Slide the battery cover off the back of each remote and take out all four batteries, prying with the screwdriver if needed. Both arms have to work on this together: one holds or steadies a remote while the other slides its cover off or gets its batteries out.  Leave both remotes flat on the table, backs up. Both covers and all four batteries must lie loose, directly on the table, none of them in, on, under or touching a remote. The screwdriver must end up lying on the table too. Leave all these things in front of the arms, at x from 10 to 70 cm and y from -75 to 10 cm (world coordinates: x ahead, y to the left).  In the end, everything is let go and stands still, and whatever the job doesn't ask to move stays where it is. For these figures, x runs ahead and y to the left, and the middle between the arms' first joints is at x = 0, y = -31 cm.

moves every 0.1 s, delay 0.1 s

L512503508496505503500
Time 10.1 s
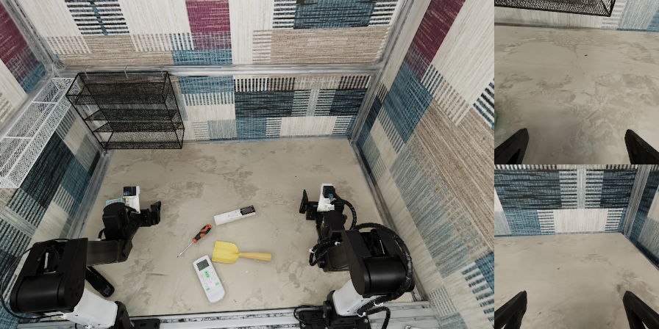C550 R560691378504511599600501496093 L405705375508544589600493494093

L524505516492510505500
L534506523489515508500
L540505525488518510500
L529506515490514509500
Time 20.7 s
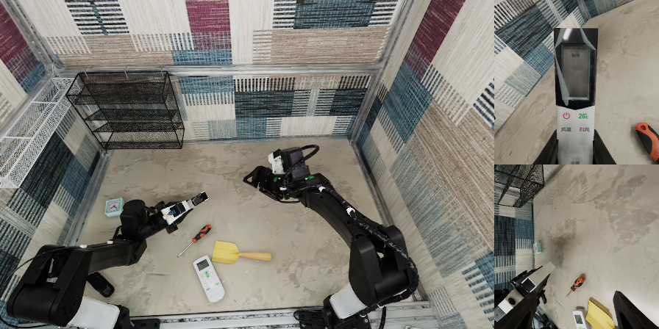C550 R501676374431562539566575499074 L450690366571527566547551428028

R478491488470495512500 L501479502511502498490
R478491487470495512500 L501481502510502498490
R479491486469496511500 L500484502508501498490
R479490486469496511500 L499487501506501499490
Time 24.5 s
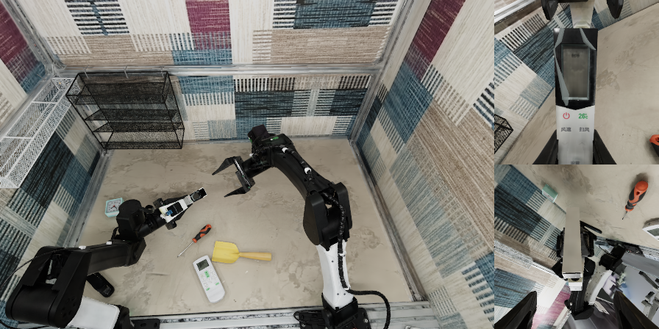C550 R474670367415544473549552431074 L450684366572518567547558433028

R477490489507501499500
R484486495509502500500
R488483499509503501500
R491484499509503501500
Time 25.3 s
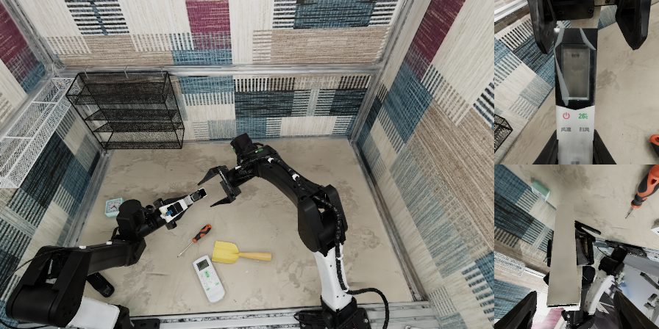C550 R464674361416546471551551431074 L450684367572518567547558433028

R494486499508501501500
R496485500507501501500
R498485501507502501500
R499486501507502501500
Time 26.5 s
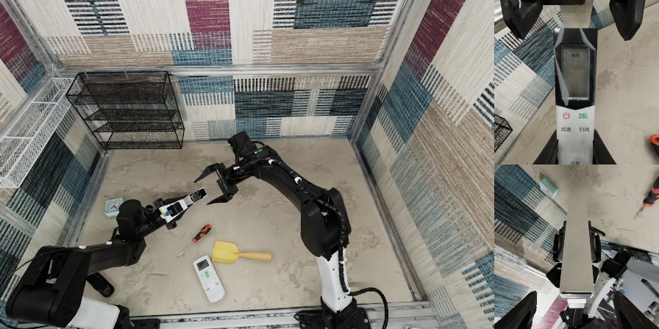C550 R462670361415547476550556434074 L450684367572518567547558433028

R500504501
R500504501
R500504501
R500503501
R500503501
R500503501
R500503501
R500503501499500499460
R500503501499500499460
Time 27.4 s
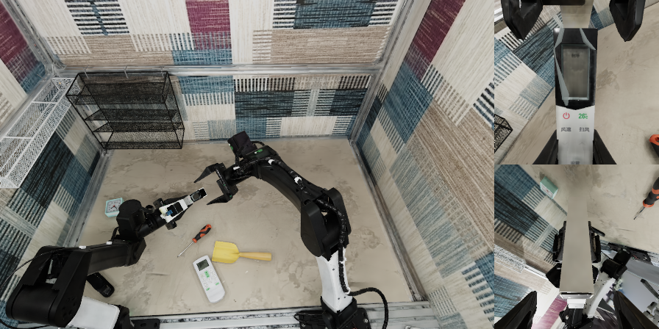C550 R462670361415547476550557434065 L450684367572518567547558433028

R500501500499500500460
R500500500500500500466
R500500500500500500473
R500500500500500500473
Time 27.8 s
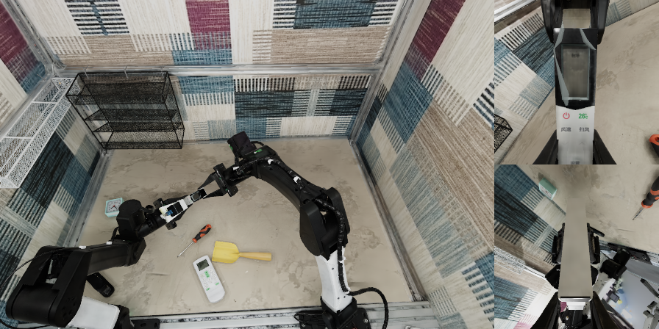C550 R462671361415547476550556434028 L450684366572518567547558433028

R500500500500500500473
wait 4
L500500500500500500534
L500499500500500500534
L500500500500500500528
hold
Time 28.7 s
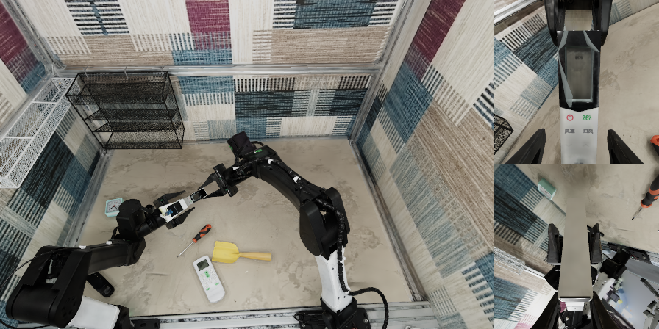C550 R462671361415547475550555434028 L450684367572518567547558433059

L500502499
L500502499
L493498491
L485495482
R502504506504499501490 L477492472496500499491
R504509512507498502490 L473493463493500498491
R504509512507498502490 L483501470491501498494
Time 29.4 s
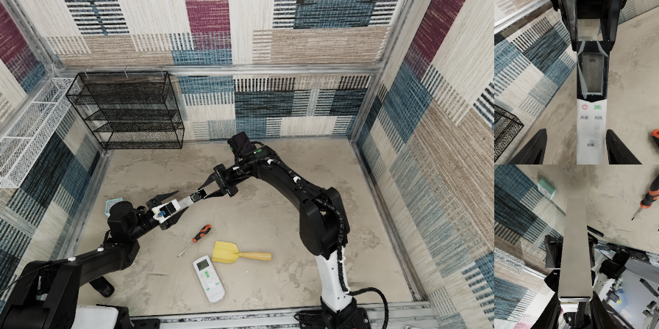C550 R462671361416547475551556435028 L444679364570515569550559437055

R500514512512495503490 L493514480483500495500
R497516512519493505490 L501524490475499492500
R494518512524490506490 L501525495471496490500
R493521512527489507490 L500519499471494489500
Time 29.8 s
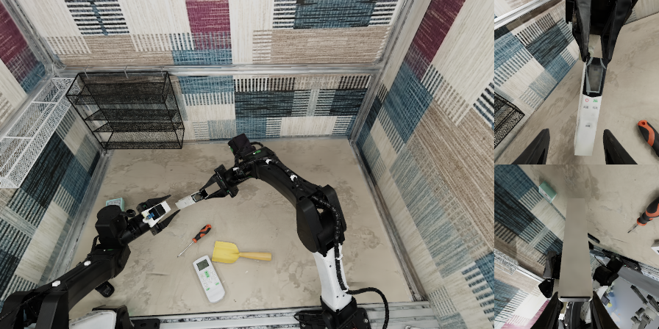C550 R462676364416548476552564444028 L440679359570519569554550432052

R494525511527489506490 L500512502472492489500
R495527510528489506490 L500511503472490489500
R495525510528489506490 L500513502472489489500
R495523510529488506490 L499514501472489489500
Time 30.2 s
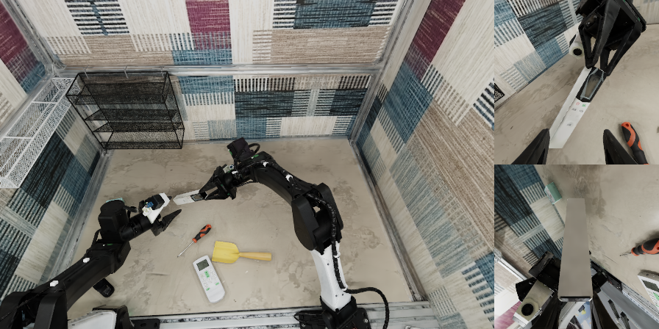C550 R460683367415548479553578466028 L440681361567528568564526427052

R494521509530488506490 L498514501472488489500
R495521508530487506490 L498513502472487489500
R495520507529487505490 L498513502472487490500
R495519507529487505490 L498515501472487490500
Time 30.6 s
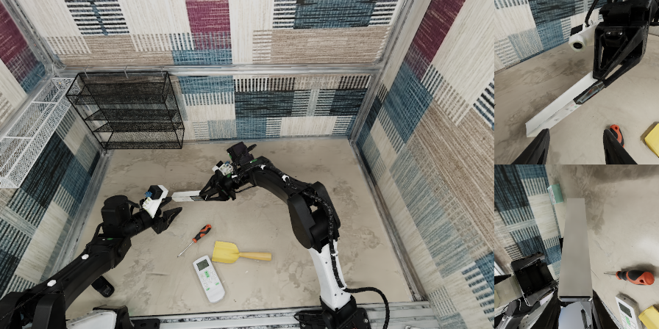C550 R459688369415549482551586494028 L440683363564536568573501432052

R496519506529488505490 L497515500472486491500
R496518505529488505490 L497516499472486491500
R496517505530487505490 L497515499472485491500
R496515506530487505490 L497515499472485492500
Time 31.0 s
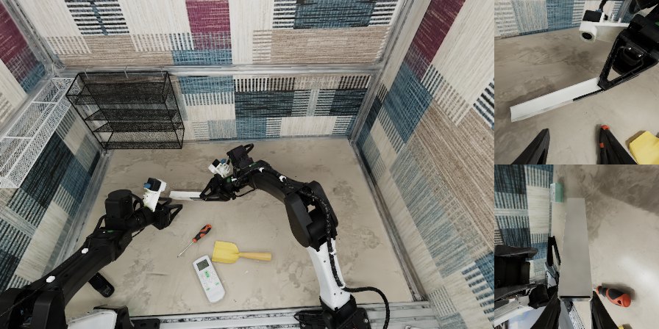C550 R459693371415549484547587518028 L439685364560544567579481442052

R496515506530487505490 L498515499473484492500
R497515505529487505490 L497514499473484493500
R497512503522491503490 L497513497480488495500
R498511503520491503490 L497512497481489496500
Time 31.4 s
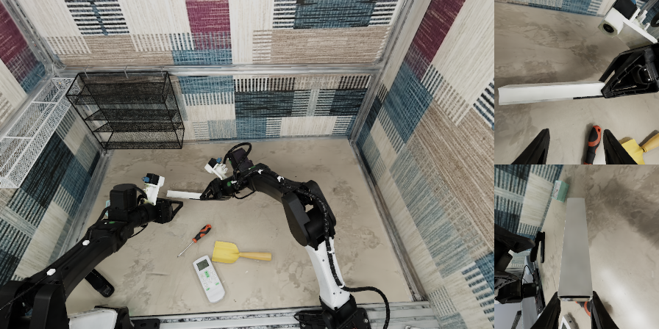C550 R458697373414549487538579549028 L438688366554554564584460463052

R498510503520492503490 L498512496482489496500
R498510503518492503490 L499511497483490497500
R498512503519492502490 L498510497482489497500
R498513503520491502490 L497511497481488497500
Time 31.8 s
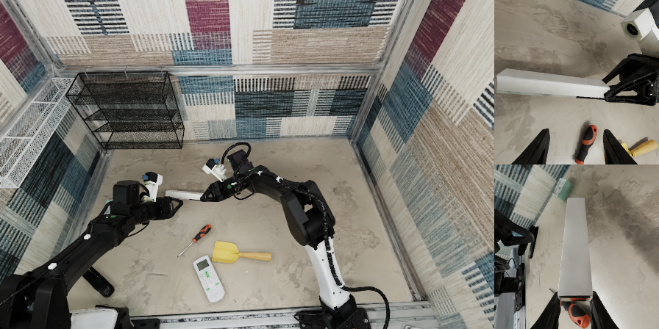C550 R458699374414549489531570565028 L437690366551561561584451478052

R499512503519492502490 L497511497482488497500
R499510501513494502490 L498510496487492498500
R499507500508497501490 L499509494491495500500
R499505500504498501490 L499507494494498501500
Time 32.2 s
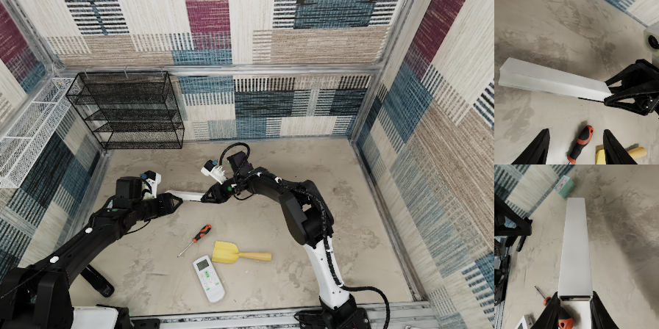C550 R457701375413549490525559576028 L436691367548566558584446493052

R499505499 L500506495496499501500
R499505499 L500505496496500501500
R500504499 L500504496497500501500
R500504498 L500504496
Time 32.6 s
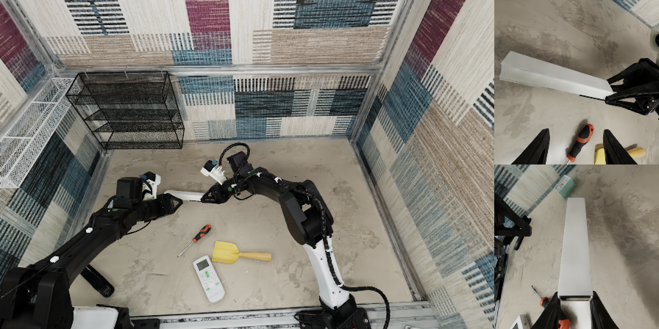C550 R457701375413549491524557578028 L436692366547567557584445496052

R500503498 L500502497
L500501498
hold
hold
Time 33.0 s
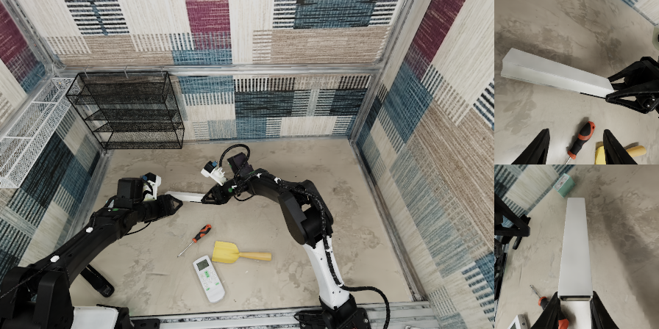C550 R457702375413549491524557578028 L436693365546569556584446497052

hold
hold
R499503501507497501490 L500501502494495499500
R499507502515493501490 L499503504488490497500
R498510504521491502490 L498506506484485496500
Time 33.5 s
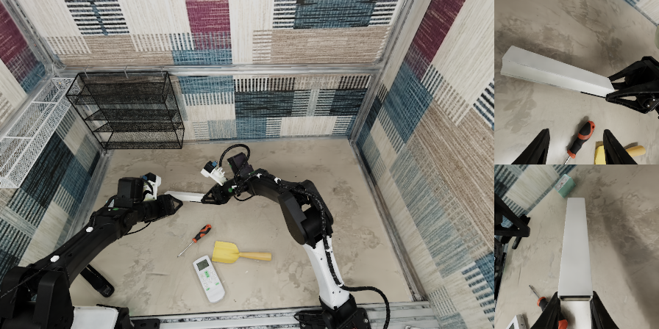C550 R457703375413549491523555580028 L436693365546570555584445500052

R498511505525489502490 L496510504480482496500
R498512506527489501490 L495514501478480496500
R497511507529489501490 L495514501478479496500
R497510508529489501490 L495514500478478497500
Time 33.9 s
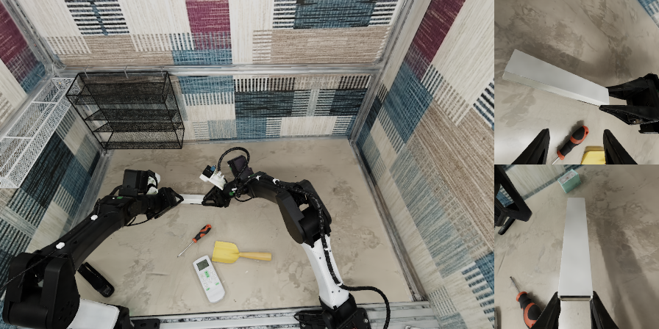C550 R457706376413548492512537592028 L436694368541576550580444522052

R497511507529489501490 L494513500478477498500
R497518506526490501490 L494513500478477498500
R497526505523491500490 L493513499478476499500
R497529504516494500490 L492515498478476500500
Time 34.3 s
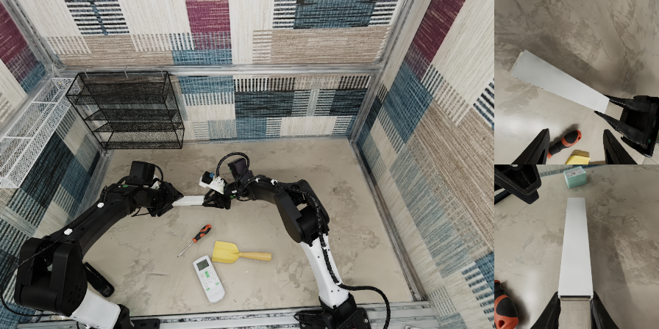C550 R456710377412548495501513599028 L435696370534584543571447547052

R498529503510497500490 L492515497478475501500
R498521502506499500490 L491515497478475501500
R498514503504500500490 L491515496478474502500
R499509502 L490515496479474503500
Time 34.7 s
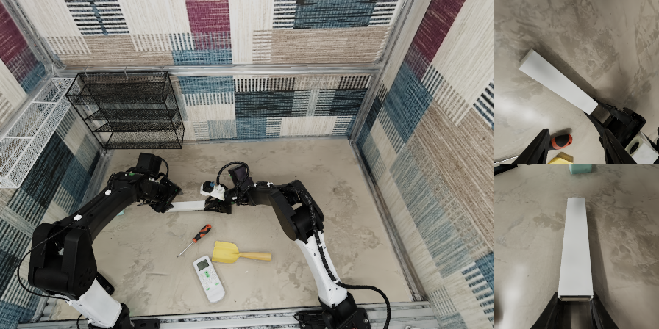C550 R456719378412547496496502600028 L434698372526590535558456569052

R500508501 L490516495479474504500
R501507500 L490516495479474505500
R501507499 L489517496479474505500
R501507499498501498490 L488517495479473506500
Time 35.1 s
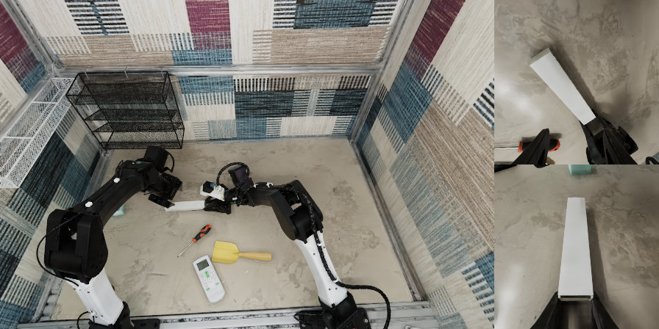C550 R456719378411546496496500600028 L433699375518594527542467584052

R501507499498501498490 L487518493480474507500
R501507499 L489515489483480506500
R501507499498501498490 L489514487484482506500
R501507499498501498490 L489513487484483507500
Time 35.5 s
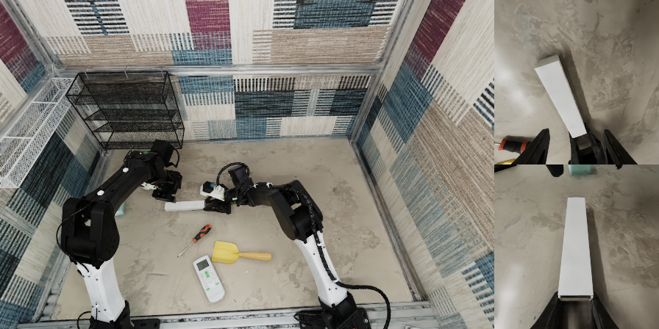C550 R456719378411546496496500600028 L432702378510598518521481596052

R501506499 L490514489485482507500
R501506499498501498490 L490516488484482508500
R501506499498501498490 L489516486484481508500
R501506499498501498490 L489513485486485507500
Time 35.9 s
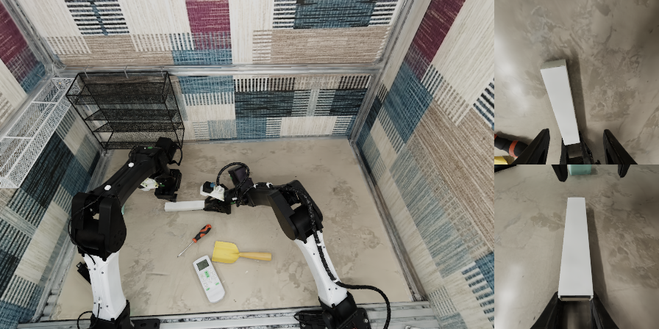C550 R455719379411546496496500600028 L431703379505599512509488599052

R501506499498501498490 L490511483488490506460
R501505499498501498490 L491509482490494505460
R502505499499501498490 L493508483491496504478
R502505499 L494508484492497503500
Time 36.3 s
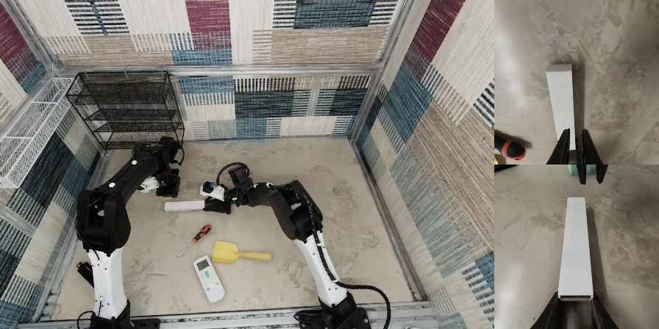C550 R455719379411546496496500600028 L430705379501600507498493600012

R501505499 L494508485492498503500
R501505498 L495508487493498503500
R501505498 L496507489494499502500
R501504499 L498504493496499501500
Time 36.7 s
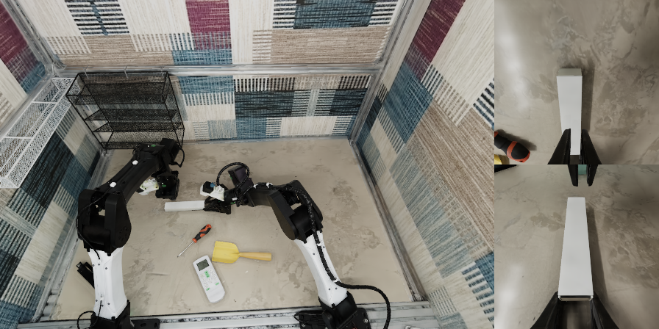C550 R455719378411546496496500600028 L429706377499600502496498600011

R502504499 L499501496
R502504499 L499501498
R502504499
R501503499
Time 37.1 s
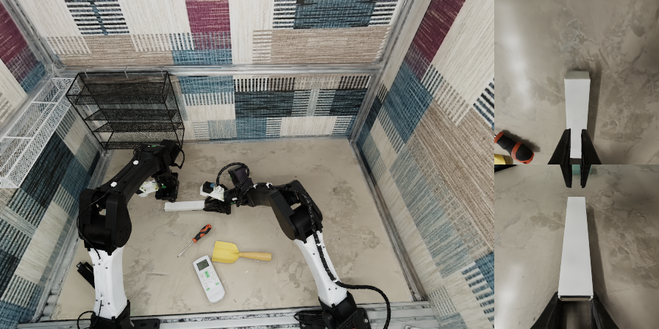C550 R455719378411546496496500600028 L429706375498600500496500600011

R501504499
R501503499
R501503499
R502503499
R502503499
R502504499
R502503499
R501503499
R501503499 L500510500501501500500
R501503499 L500517500502500499500
R502503499 L500519500
R502503499 L501513505505500499500
R502504499 L502507508506501498500
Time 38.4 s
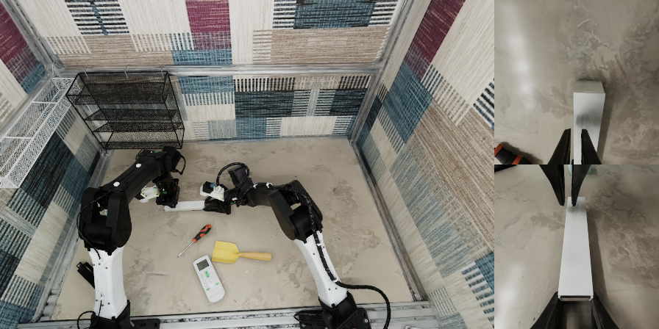C550 R455719378411546496496500600028 L428713372497600496496503600011

R501503499 L502505508506501498500
R501503499 L502502508505500498500
R501503499 L502503506505500498500
R502503499 L502506506505501499500
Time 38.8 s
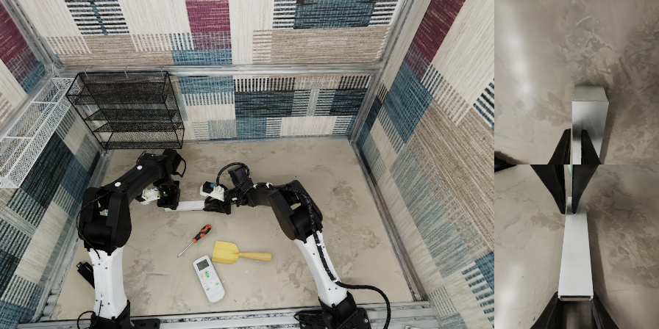C550 R455719378411546496496500600028 L428715373498600498496502600011

R502503499 L502509505504501499500
R501503499 L502510505503501499500
R501503499 L501510505
R502504499 L502509505
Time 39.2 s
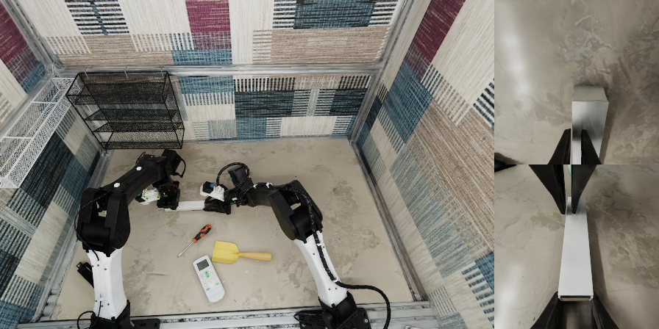C550 R455719378411546496496500600028 L428715373498600500496500600011

R501503499 L502509505
R501503499 L502509505
R501503499 L501509505
R502503499 L501509505
R501503499 L502509505
R501503499 L502509505
R502503499 L502509505
R502504499 L502509505
R501503499 L502509505
R501503499 L501509505
R501503499 L501509505
R501503499 L497510505
R502503499 L493509505
R501503499 L489510504
R501503499 L485510504
R502503499 L481509504
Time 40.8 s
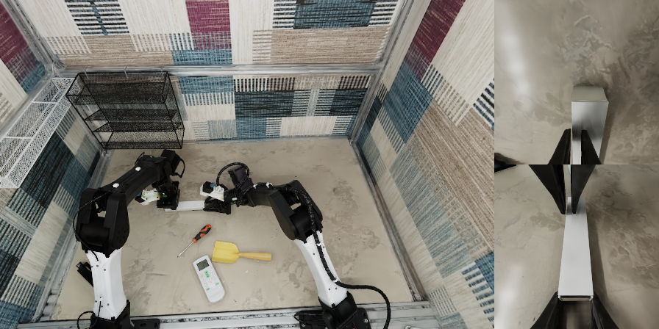C550 R455719378411546496496500600028 L428715373500600500497500600011

R502503499 L477510504
R501503499 L473510504501499503500
R502503499 L469510503501499504500
R502504499 L472509503501498505500
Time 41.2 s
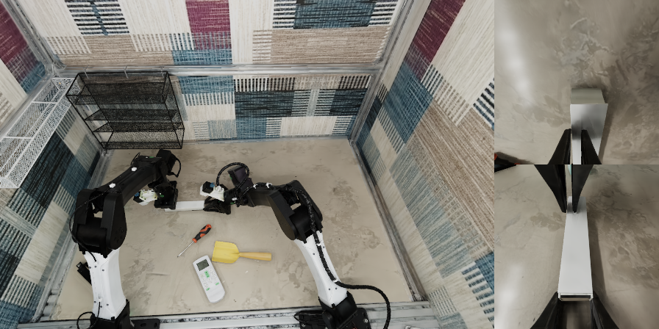C550 R455719378411546496496500600028 L427715373504600501498499600011

R502503499 L475507503501498506500
R503503499 L479506503500498507500
R503504499 L484504503500499507500
R503503499 L489503504500499507500
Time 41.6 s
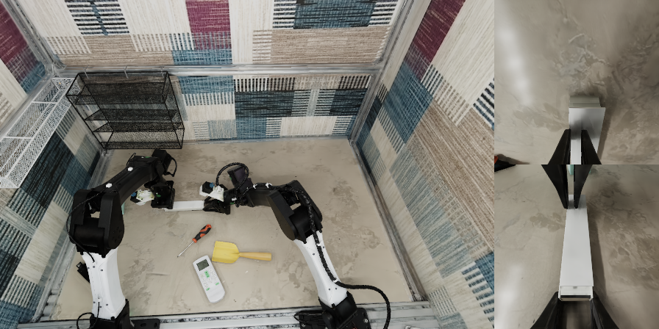C550 R455719378411546497496500600028 L425715373505600502497499600011

R503503499 L491501505500499507500
R502503499 L493494505501499506534
R502503499 L495487505501499506534
R502502499 L506487510503499505519
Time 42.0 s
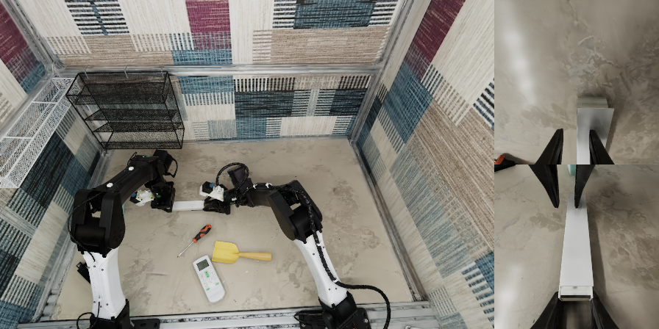C550 R455719378411546497496500600028 L424715371503600498497502600034

R502503499 L518489513505499503500
R502503499 L526492508503499502500
R502502500 L529494503
R502502500 L524494504
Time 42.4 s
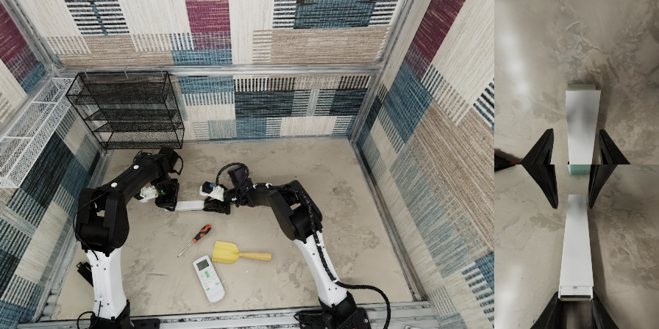C550 R455719378411546497496500600028 L429714374499600501497499600044

R502502499 L513493504
R502502499 L508496504
R502502499 L507498504
R502502500 L509500504
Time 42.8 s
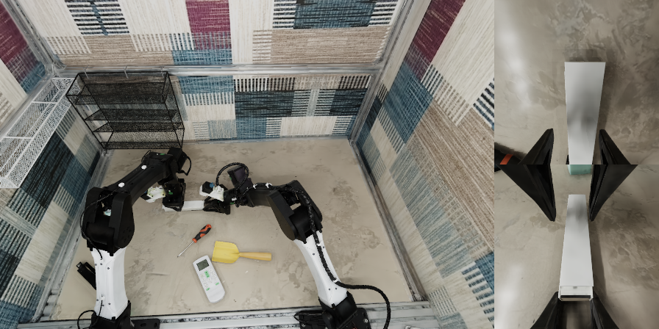C550 R455719378411546497496500600028 L433714374499600501497499600044

R502502500 L509500504
R502502499 L507501505
R502502499 L505502506
R502502500 L504505506
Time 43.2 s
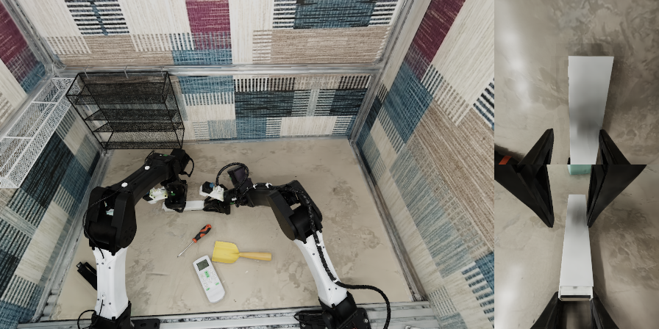C550 R455719378411546497496500600028 L435715374498600500496500600044

R502502500 L504505506
R502502500 L504505504
R502502500 L504502503
R502502500 L503500503
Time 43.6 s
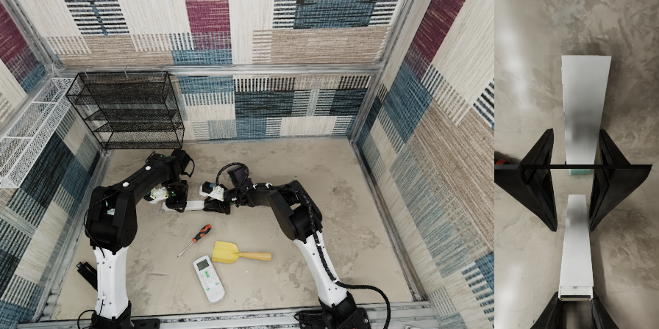C550 R455719378411546497496500600028 L435717375498600500496499600044

R502502499 L503499503
R502502499 L503499502
R502502499 L503499502
R502502500 L502500502
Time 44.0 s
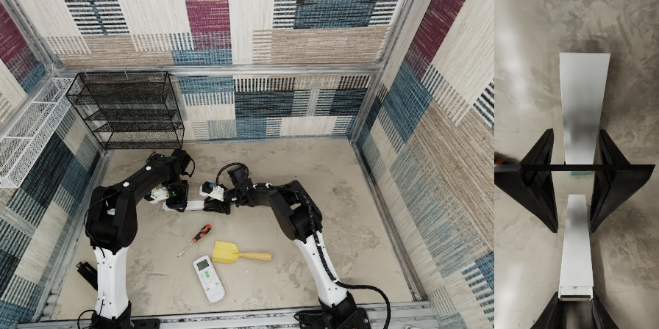C550 R455719378411546497496500600028 L436717375499600501496499600044

R502502500
R502502499
R502502500
R502502500
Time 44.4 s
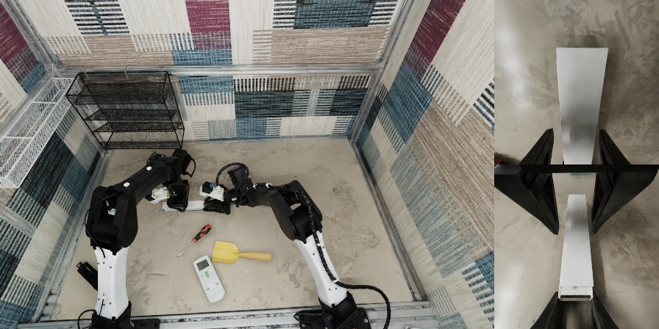C550 R455719378411546497496500600028 L436717375499600502496498600044

R502502499
R502502499
R502502499 L498499501500500500496
R502502500 L496499502
R502502500 L496499502500500500495
R502502500 L497499502500500500495
R502502499 L498499501500501500495
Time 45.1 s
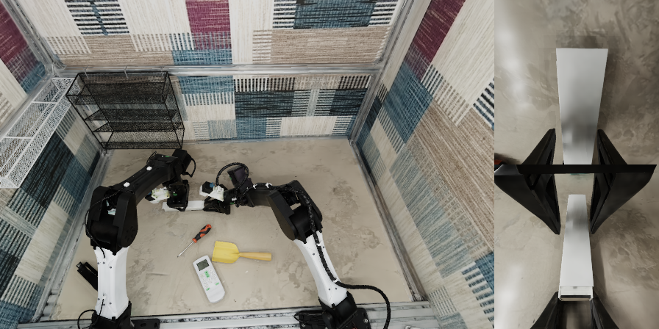C550 R455719378411546497496500600028 L436717375498600502496498600039

R502502499 L498499501500501500495
R502502499 L498498501500501500495
R502502500 L498498501500501500495
R502502499 L499498501500500500495
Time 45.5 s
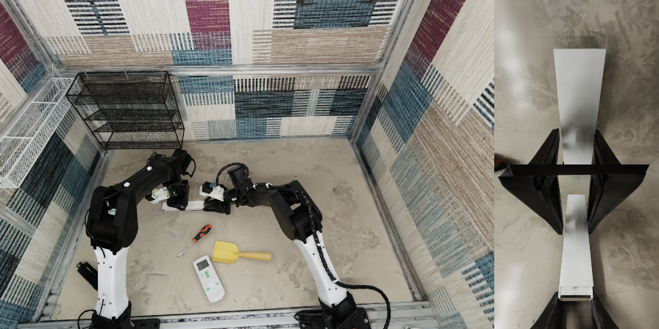C550 R455719378411546497496500600028 L436717375498600502496498600032

R502502499 L499498501500500500495
R502502499 L499498500500500500495
R502502500 L499498499499500500495
R502502500 L499498499499500500495
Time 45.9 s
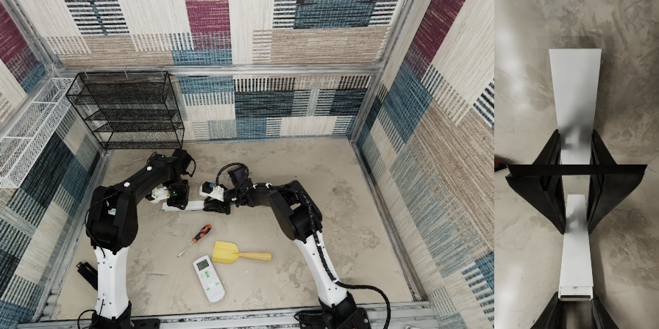C550 R455719378411546497496500600028 L436717376498600502496498600028

R502502499 L499498499499500500495
R502502500 L499492499500500500509
R502502499 L499486499
R502502500 L499478499
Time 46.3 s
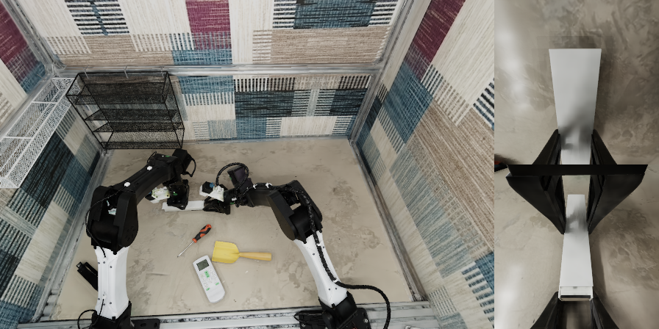C550 R455719378411546497496500600028 L436717376498600502496498600028

R502502500 L499469500
R502502500 L500474500
R502502500 L500483499
R502502500 L500490497
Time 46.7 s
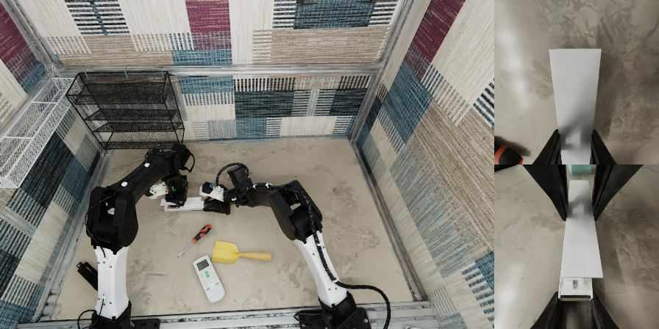C550 R455719378411546496496500600028 L436712377498600501496498600028

R502502500 L500491499
R502502500 L501491501
R502502500 L501491502
R502502500 L501491502
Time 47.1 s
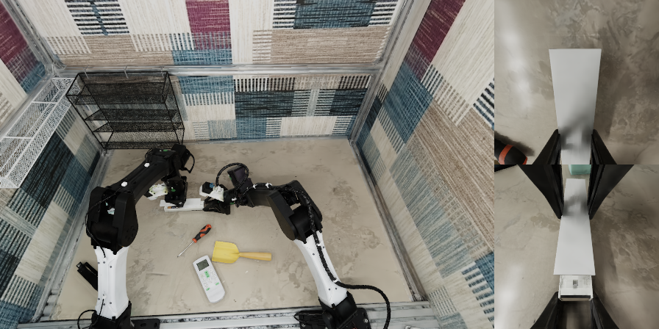C550 R455719378411546496496500600028 L435711375498600499496500600028

R502502500 L501491502
R502502500 L501492502
R502502500 L501495501
R502502500
R502502500 L501502500
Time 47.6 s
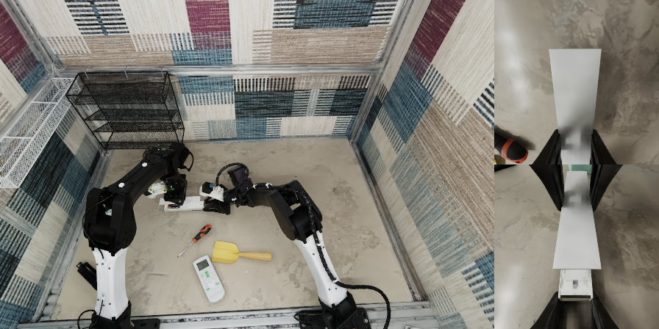C550 R455719378411546496496500600028 L435709376498600502496498600028

R502502500 L501503500
R502502500 L501502500
R502502500 L501502500
R502502500 L501502500
R502502500 L500502500
R502502500 L500502500
R502502500 L500502500
R502502500 L500502499
R502502500 L500502499
R502502500 L494500492499504500500
R502502500 L488497485499507500500
